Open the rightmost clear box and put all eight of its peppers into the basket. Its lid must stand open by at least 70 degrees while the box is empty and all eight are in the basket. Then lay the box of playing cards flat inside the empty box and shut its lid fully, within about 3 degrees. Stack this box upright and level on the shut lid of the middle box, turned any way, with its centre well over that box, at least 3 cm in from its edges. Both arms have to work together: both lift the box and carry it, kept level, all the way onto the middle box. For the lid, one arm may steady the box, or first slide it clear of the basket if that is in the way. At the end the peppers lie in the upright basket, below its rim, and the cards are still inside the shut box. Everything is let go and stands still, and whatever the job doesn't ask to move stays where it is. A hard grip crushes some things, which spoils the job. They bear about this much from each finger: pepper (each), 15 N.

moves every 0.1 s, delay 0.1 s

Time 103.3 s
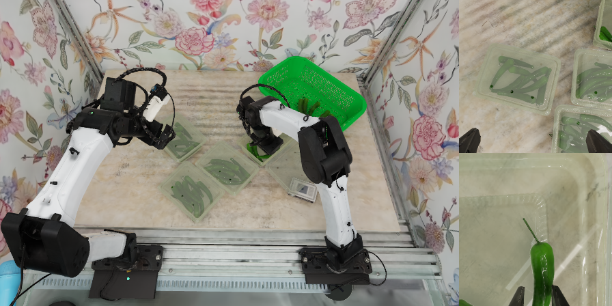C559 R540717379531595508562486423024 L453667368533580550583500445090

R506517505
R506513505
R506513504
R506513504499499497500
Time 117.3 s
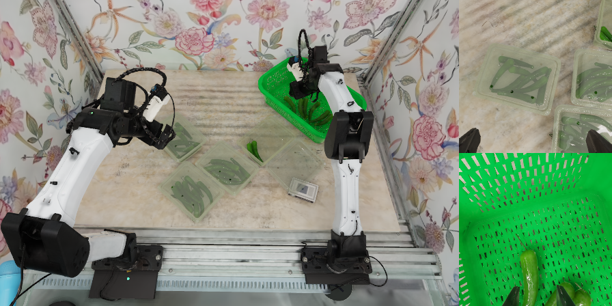C559 R564701441479585548590497544031 L453667368533580550583500445090

R486465474495503497500
R485465474493504497500
R486467473494504497524
R487471471496505498524
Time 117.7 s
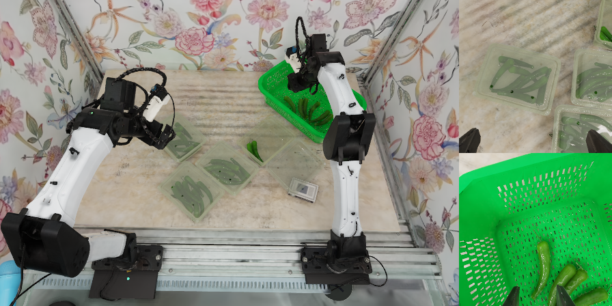C559 R558687435481585548590496543042 L453667368533580550583500445090

R486486464491505497513
R484484464491505497500
R481484466492505497500
R481486463491505498500
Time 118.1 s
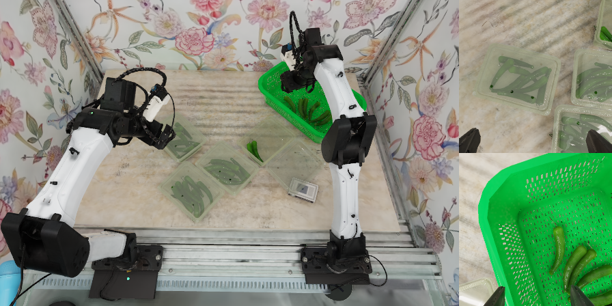C559 R552683425484590541591497542055 L453667368533580550583500445090

R481491461491506497500
R482498459490506497500
R482509459487506496500
R482514461485506495500
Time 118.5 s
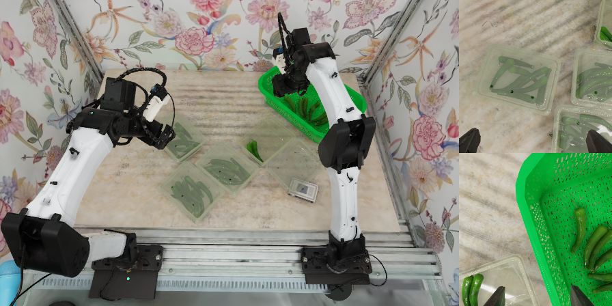C559 R545679415486593535592499540055 L453667368533580550583500445090

R483519463484506494500
R485523462484506494500
R485527464485506493500
R486532464485506493500
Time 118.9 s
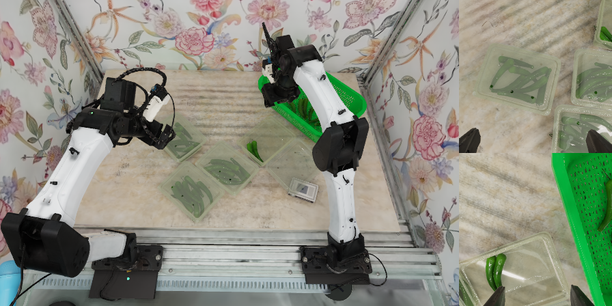C559 R537684403490597521593502538055 L453667368533580550583500445090

R486531464486506493500
R486530465488505494500
R487527467490505495500
R488521472493505496500
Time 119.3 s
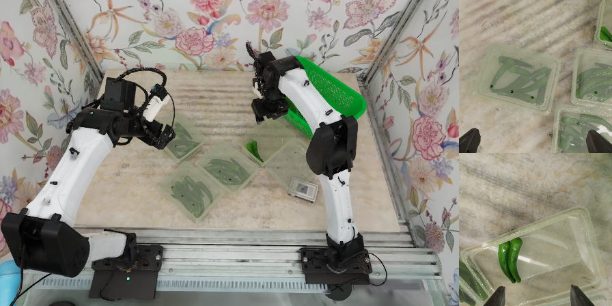C559 R532693393495600508593502536055 L453667368533580550583500445090

R490512481497505497500
R492508486499505498500
R494506488499504498500
R495507489498503498500
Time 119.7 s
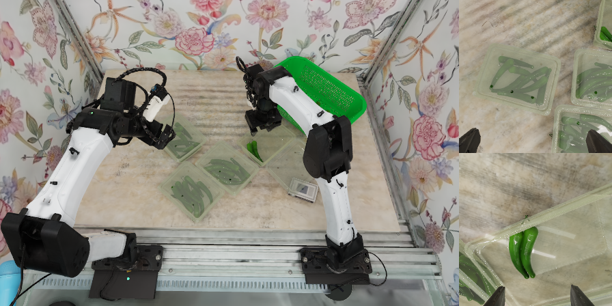C559 R527698386497600502595502533055 L453667368533580550583500445090

R497505491499502498500
R498505491499502498500
R498506491498502498500
R498505491499502498500
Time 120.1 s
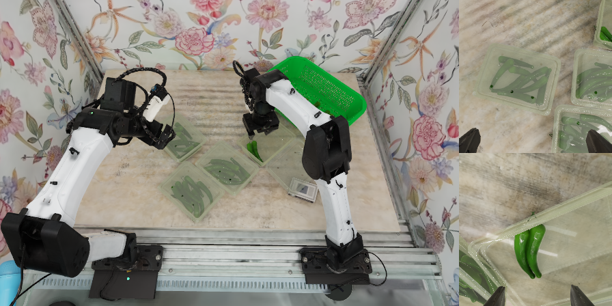C559 R526700385498600501595501532055 L453667368533580550583500445090

R497505491499502498500
R497506490498502498500
R498504491
R500503493
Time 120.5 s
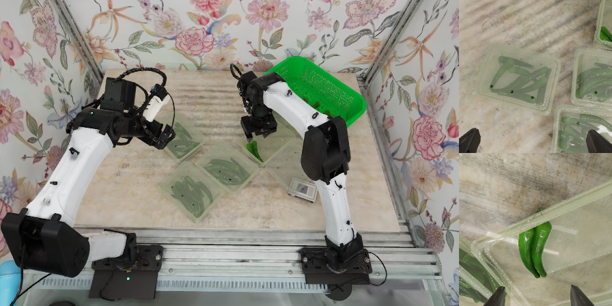C559 R524701383499600500595501531055 L453667368533580550583500445090

R501502495
R501500496
R501500497
R501500497
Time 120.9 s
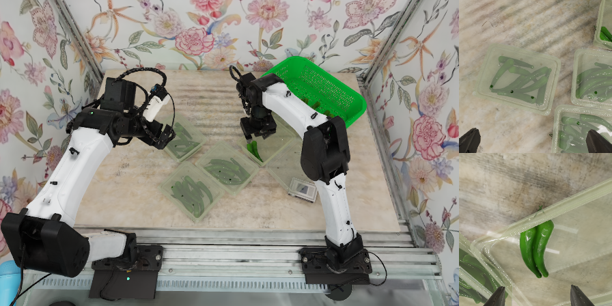C559 R524702382499600499595501530055 L453667368533580550583500445090

R501500498
hold
hold
hold
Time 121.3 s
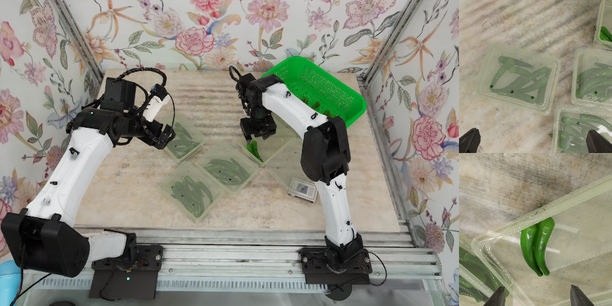C559 R524702381500600499595501530055 L453667368533580550583500445090

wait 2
R499505504499499507495
R498510508498497514495
R497515510498496518495
R496516514499496521500
R493517512500496517500
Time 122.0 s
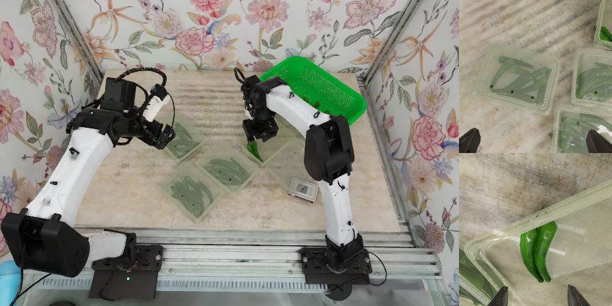C559 R525706382492600497595509530050 L453667368533580550583500445090

R489516510502496512500
R488516507502496508500
R490518505502497506500
R492519503501497505500
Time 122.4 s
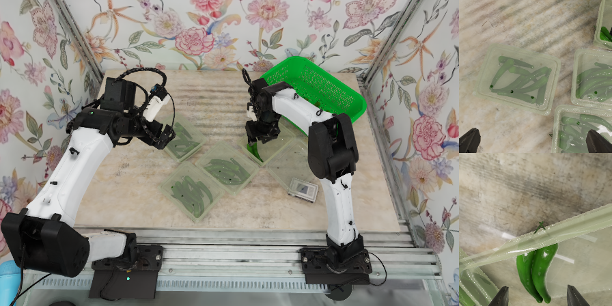C559 R525711384483598497594517531049 L453667368533580550583500445090

R493519502500497504500
R494517503500497504500
R494518503500498503500
R495521501499498502500
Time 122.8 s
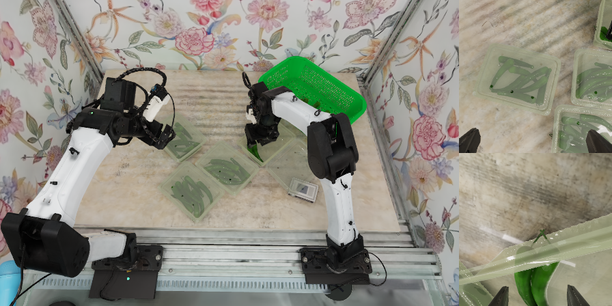C559 R525714384481598498593518531049 L453667368533580550583500445090

R496523500498498502500
R496520500498498502500
R496518499498498502500
R499518500499499496500
